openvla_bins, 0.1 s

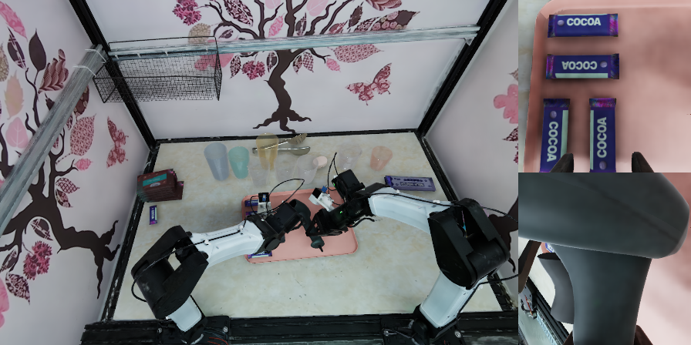R 166 186 870, -65 55 53, 71 19 68, 34. L 20 179 899, -3 6 100, 100 -8 3, 40. Camera 886, -5 -61 -79

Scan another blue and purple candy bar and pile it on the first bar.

128 128 128 128 128 128 0 128 130 131 128 128 128 112
